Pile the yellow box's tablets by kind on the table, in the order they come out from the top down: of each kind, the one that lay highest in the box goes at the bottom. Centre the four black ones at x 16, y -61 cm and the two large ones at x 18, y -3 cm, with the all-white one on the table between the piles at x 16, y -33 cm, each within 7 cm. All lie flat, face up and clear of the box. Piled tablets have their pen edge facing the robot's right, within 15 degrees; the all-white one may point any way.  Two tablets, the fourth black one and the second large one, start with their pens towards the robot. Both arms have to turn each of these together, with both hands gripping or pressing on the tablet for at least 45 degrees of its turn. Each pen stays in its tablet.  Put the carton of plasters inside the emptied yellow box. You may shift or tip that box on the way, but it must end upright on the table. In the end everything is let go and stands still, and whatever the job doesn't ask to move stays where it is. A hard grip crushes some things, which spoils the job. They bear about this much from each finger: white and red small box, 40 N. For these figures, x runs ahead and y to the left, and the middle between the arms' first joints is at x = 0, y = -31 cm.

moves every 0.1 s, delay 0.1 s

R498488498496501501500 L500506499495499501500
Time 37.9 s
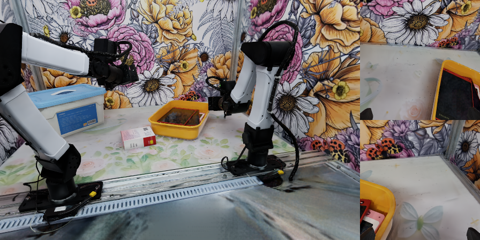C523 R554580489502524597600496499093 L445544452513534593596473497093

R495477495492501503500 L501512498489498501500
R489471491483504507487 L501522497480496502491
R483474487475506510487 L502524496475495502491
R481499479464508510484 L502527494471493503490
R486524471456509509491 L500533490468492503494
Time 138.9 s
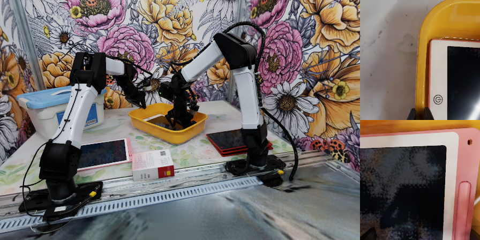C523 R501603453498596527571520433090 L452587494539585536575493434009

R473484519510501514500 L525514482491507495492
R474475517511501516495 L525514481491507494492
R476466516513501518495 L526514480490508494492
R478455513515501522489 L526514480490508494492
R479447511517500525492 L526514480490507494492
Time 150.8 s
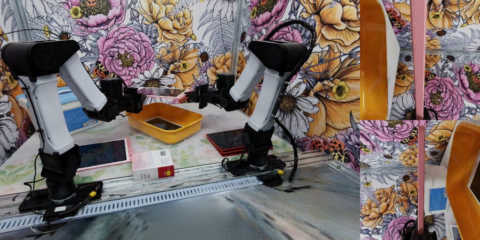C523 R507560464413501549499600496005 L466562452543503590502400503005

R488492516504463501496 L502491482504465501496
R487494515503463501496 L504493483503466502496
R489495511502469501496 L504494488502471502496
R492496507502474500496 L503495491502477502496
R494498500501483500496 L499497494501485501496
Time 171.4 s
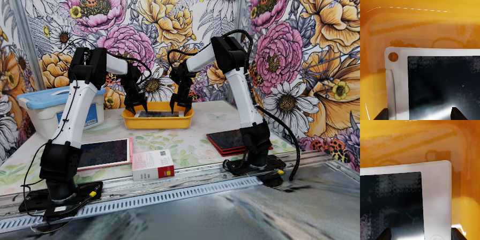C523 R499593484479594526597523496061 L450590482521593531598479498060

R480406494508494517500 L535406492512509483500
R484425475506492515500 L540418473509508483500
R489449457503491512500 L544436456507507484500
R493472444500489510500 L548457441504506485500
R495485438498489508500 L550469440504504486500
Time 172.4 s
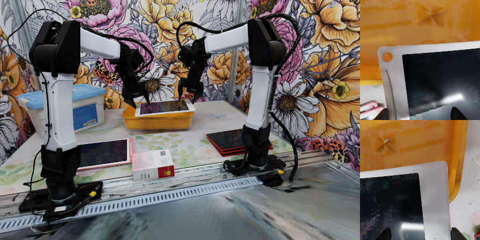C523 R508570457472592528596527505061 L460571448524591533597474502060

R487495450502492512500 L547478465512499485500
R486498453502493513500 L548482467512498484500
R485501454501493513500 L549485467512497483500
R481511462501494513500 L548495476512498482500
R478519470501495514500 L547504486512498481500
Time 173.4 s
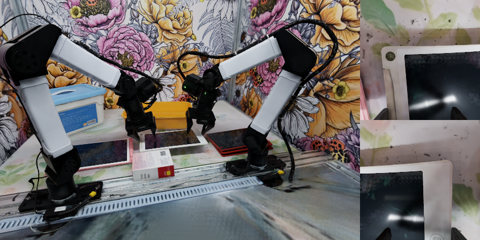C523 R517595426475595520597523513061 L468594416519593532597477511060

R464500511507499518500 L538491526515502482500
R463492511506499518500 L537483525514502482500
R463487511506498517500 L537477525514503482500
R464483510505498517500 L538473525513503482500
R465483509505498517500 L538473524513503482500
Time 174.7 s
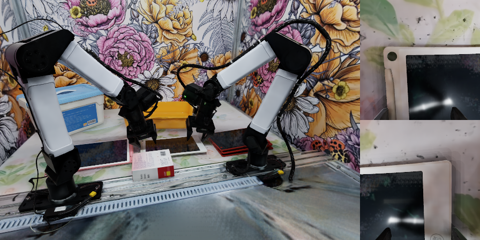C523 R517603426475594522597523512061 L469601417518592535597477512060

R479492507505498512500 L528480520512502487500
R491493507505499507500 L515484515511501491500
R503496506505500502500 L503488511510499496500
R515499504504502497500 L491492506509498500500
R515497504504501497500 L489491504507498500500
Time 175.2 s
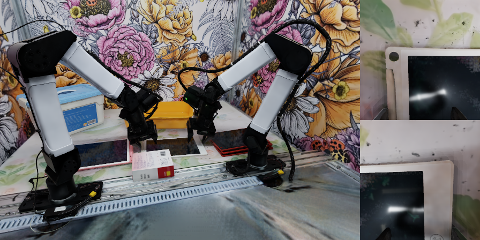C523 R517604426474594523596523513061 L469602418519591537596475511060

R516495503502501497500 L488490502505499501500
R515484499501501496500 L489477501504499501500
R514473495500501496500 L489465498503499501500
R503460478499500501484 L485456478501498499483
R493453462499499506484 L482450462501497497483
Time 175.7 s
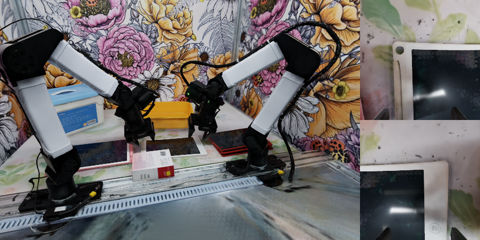C523 R517597426471592525596526514057 L467596416521590539596474510057

R487466441497499510473 L477461441499496495473
R487481435495502512481 L473478429496495495482
R486494436495506513473 L466499421492493497473
R485501441496509514482 L463507422491492498482
R485503457498512513481 L465507438492490500482
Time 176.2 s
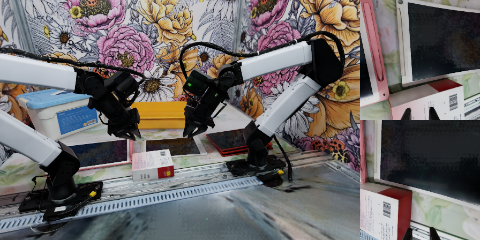C523 R506584398450585514585546526014 L463582391534586539592461506013

R484500473499514513490 L468506454494488501491
R489498495501515509500 L473507478497487503500
R495500509503513506500 L478508494499488505500
R501501515504511503500 L482506506501488504500
R503503515505508501500 L486504508502491504500
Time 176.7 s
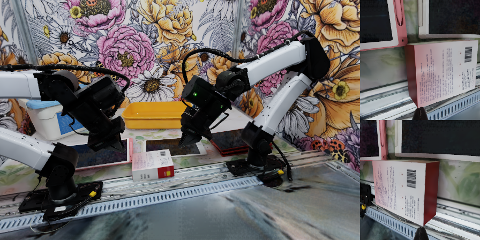C523 R500583384440579512580557519000 L458582374536587533590458512000

R505504514505506499500 L489502508503494503500
R505504513505505499500 L490502507503495503500
R505504511505504499500 L492502506503496502500
R504503508503503499500 L495501504502497501500
R503501505 L497500503
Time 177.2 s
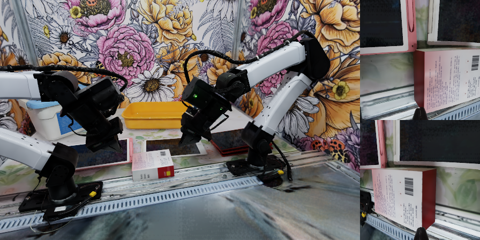C523 R501584387440578517580557517000 L455583375532587536590460516000

R502500503
R502500501
R502501500
R502501500
hold
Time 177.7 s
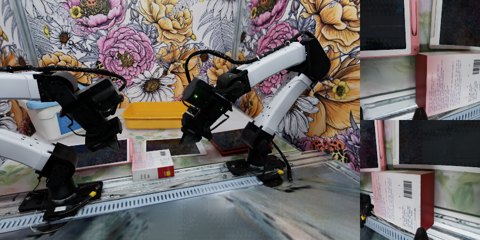C523 R501584387441578519580557517000 L455583376531587538590460517000

hold
hold
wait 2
R498515500 L501515501
R496530501 L501530503
R493539499 L504539503
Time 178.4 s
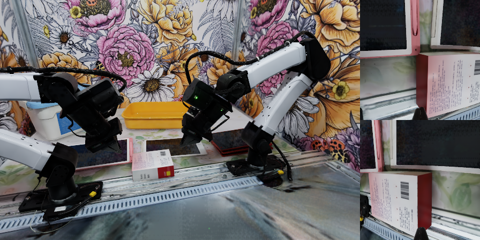C523 R502587388442579519581556516000 L454585376530588538590461518000

R487538496 L511537503
R479522493499498505500 L520522503501503496500
R475511492498498507500 L523513504501503495500
R474500492498498507500 L525503505501503495500
R476497492498498506500 L524500504501502495500
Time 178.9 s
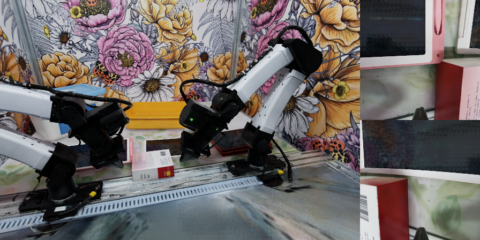C523 R501601388445581521583553516000 L455598377527589537591464519000

R475493491498498507500 L526497504501503492500
R471489490497498510500 L530493504502503489500
R463480487495498516500 L538486505503503483500
R458472484493497520500 L543482505503503480500
R465471486494497517500 L534482503502503484500
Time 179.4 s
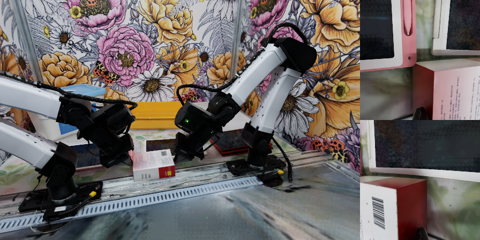C523 R495601387440578520580558516000 L462598379534586539589457518000

R468468487494498515500 L531479502502503485500
R469461487495498515500 L529472502502503485500
R469454487495497515500 L529465501502503486500
R469440488495498515500 L528451501501503486500
R471430489495498515500 L529438501502503486500
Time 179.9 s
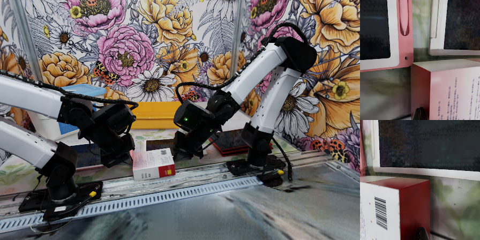C523 R495599387441578520580557515000 L462597379534586539589457518000

R471439489495498515500 L529445502502503485500
R471452489495498516500 L529459502502503485500
R471464488495498516500 L529471502502503485500
R470467488495497516500 L529474502502502485500
R470467489495498516500 L529474502502502485500
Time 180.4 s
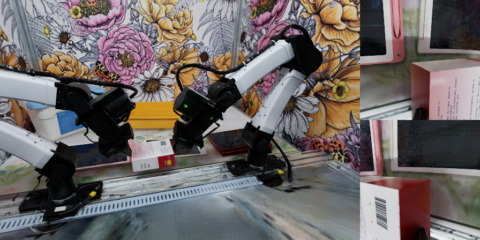C523 R495591387441578520581557515000 L462589379533586539589458517000

R470467489495498516500 L529474502502503485500
R471469489495498515500 L529475503502502485500
R471469489495498516500 L529475503502502485500
R471469489495498516500 L529475503502502485500
R471470489495498516500 L529476503503502485500
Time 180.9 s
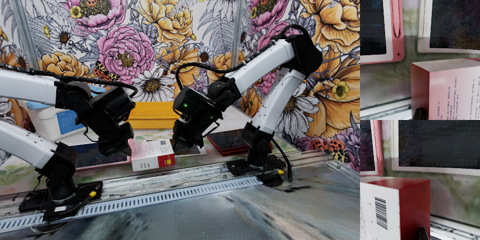C523 R495590387441578520581557515000 L462588379533586538589458517000

R471470489495498516500 L529476504503502485500
R471470489495498516500 L529476504502502485500
R471470489495498516500 L529476504502502485500
R471470490495498516500 L529476504502502485500
R475463494496492513500 L528468506502510486500
R479456498497485511500 L527459509502518487500
R478446514498485511500 L525449526504516486500
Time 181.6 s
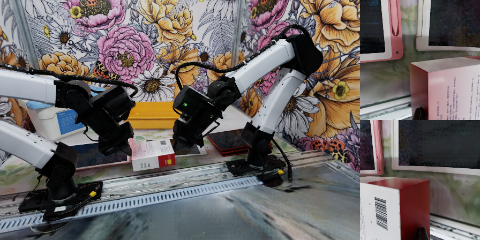C523 R495589387441579518581557517000 L462587379534587536589458516000

R477443526499487512500 L523446540506513487500
R475445534500489511500 L522449548507512488500
R476448535501489510500 L523452551507513490500
R477454536502489509500 L522459552506514491500
R477462537502488508500 L521462554506513491500
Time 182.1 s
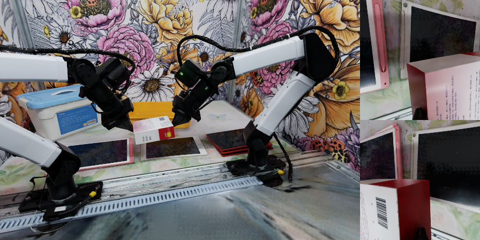C523 R493573407439577519579559517000 L461573396537585537588455515000

R478470538502489506500 L521466555506513491500
R479475539501489505500 L521469556506513491500
R479479540501490505500 L521474557506513491500
R479482541501491505500 L520476558505513491500
R480485541501492505500 L520479558505514491500
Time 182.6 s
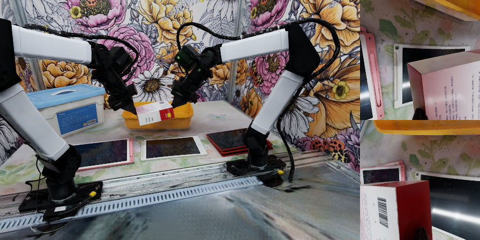C523 R492566429441577522580557516000 L460567418537586535589456514000

R480486542500492505500 L521481558505514491500
R479489542500492505500 L521484556504513491500
R477492542499492504500 L521487555503513491500
R476494542499493504500 L520490554502513491500
R476495542499493504500 L521493553501513491500
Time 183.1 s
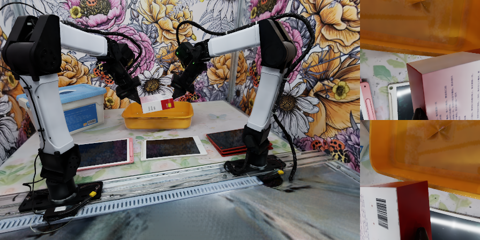C523 R492564452445579527583554513000 L459564443539586534589456510000

R475497542499493505500 L522495552501513491500
R475499542498493505500 L523497551500513491500
R471499545500493507500 L524498557503512491500
R468499549502494508500 L526498562506512490500
R465508543503493509500 L528507559508512490500
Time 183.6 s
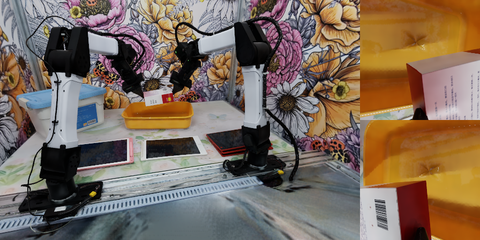C523 R491565477450581531586551509000 L458565468540585534589456506000

R462517537504492510500 L529515555510511490500
R464536515502491508500 L530535529505511490500
R467549500499490507500 L531548511502510490500
R469546491499490507500 L531545500501510490500
R470541489498490507500 L531539497501510490500
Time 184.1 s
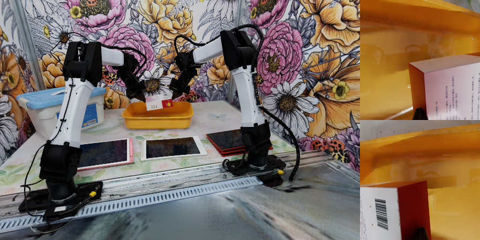C523 R490578489452581533587549506000 L457579482540585535590456504000

R470530489499490508500 L530526500502509491500
R472523489499490508500 L530520500502509491500
R472514488499490508500 L530512500502509491500
R472509489499490508500 L530508499502509491500
R472505488499491508500 L529504499502509491500
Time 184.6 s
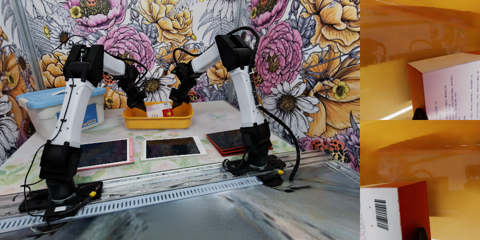C523 R490588489453582532587548506000 L457588481541585533589456505000

R472505488498491508500 L529503499502509491500
R472505488498491508500 L530503499502509491500
R472504488498491508500 L529504499502509491500
R472504488498491508500 L529503499502509491500
R472504488498491508500 L530503499501509491500
R473512486498491508500 L529510499501509491500
R473520485498491508500 L530517500501509491500
R473525483498491508500 L530522500501509491500
R473527483498491508500 L530524499501509491500
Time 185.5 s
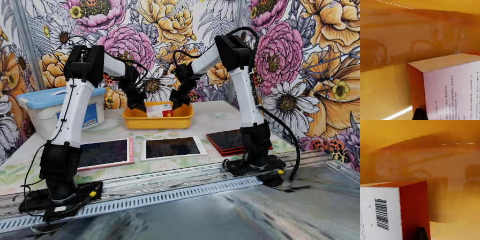C523 R491591488452582532587548507000 L457590482541585533590456504000

R472523483499491508500 L530522498501508491500
R472519485499491509500 L529519498502508491500
R472513486499491509500 L529514498502508491500
R472509488499492509500 L529511498501508491500
R483505490498494504500 L517508497500506495500
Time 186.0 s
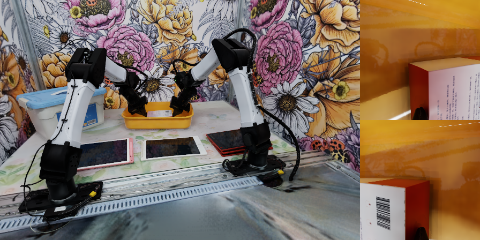C523 R491599486453583531588548507000 L457596483541585534589455503000

R495504493497496500500 L504508496498504499500
R506503496496498495500 L492507495497501503500
R516502499495501491500 L481507495497499507500
R516498501497501493500 L480503496497499506500
R514497499497500495500 L483497497498499504500
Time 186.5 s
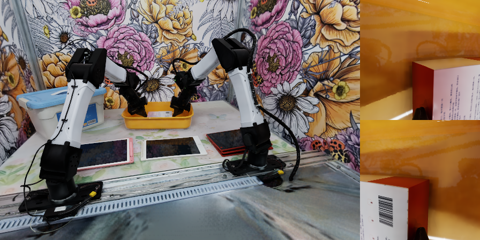C523 R492598486455585529589545506000 L456597482539586533590458503000

R513488495498500496514 L486483496499499503514
R509475493500500496506 L490470495501500503506
R509451489502499497512 L493449489503500504512
R511434485504500497507 L493430484504500504507
R516427478503500498535 L492419478504500503535
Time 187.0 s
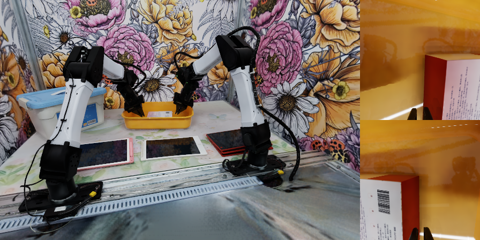C523 R497591485460587529591541504011 L452592480535588532592462506011

R521430471501500497529 L492418473504500502529
R520449469498499496532 L492437469500501502532
R518466470496499496518 L494456469497501502518
R513487477495498495509 L495479478496501502509
R508499484495498496500 L497494484496501502500
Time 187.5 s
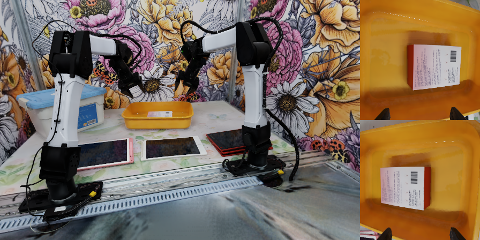C523 R502565479460585535591541505059 L450564473534586538592462504059

R504503490497498497500 L498499489497501501500
R501501494498498498500 L498497493
R500500495 L499496494
R500500496 L499496495
R499499497 L499496496
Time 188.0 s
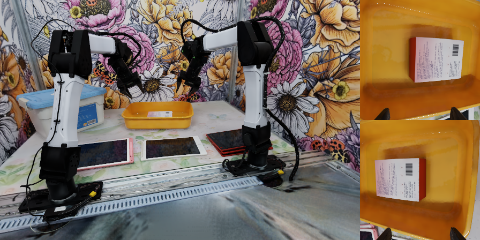C523 R504565476462587532592539504059 L450565471533588535593463505059

R499499498 L499496497
R498499499 L499496498
R498499499 L499498499
hold
L499503500
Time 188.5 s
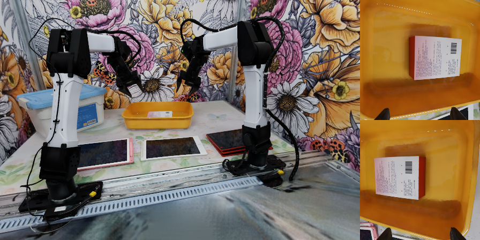C523 R504565476462587531592538505059 L450563470533587536593463504059

L500503500
L500503500
L499503500
L500503500
L500503500
L500503500
L500502501
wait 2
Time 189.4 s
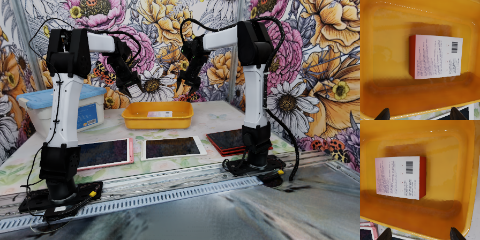C523 R504565476462587531592538506059 L450563470533588535593463504059

hold
hold
hold
hold
hold
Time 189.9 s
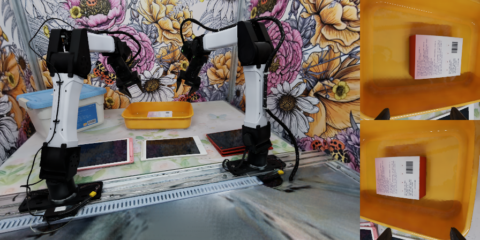C523 R504565476462587531592538506059 L450563470533588535593463504059

hold
hold
hold
hold
hold
